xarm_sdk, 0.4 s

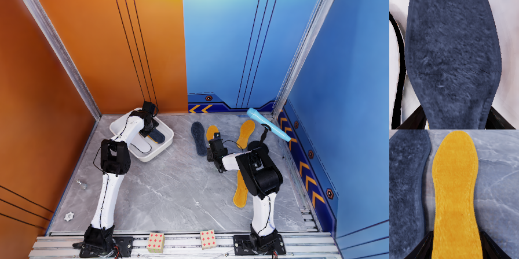R 447 -168 14, 71 1 -70, 2 -100 0, 57. L 596 219 40, 45 14 -88, 69 -69 24, 67. Camera -129 -56 878, 65 0 -76, -1 -100 -1
right.set_servo_cartesian([447.1, -167.5, 13.6, -179.7, -45.3, 0.8])
right.set_gripper_position(527)
left.set_servo_cartesian([596.3, 218.6, 40.3, 164.8, -24.0, 51.4])
left.set_gripper_position(624)

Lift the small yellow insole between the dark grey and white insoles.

right.set_servo_cartesian([444.0, -169.4, 9.9, -180.4, -44.3, 1.3])
right.set_gripper_position(339)
left.set_servo_cartesian([594.6, 218.6, 37.7, 165.3, -23.6, 51.2])
left.set_gripper_position(757)
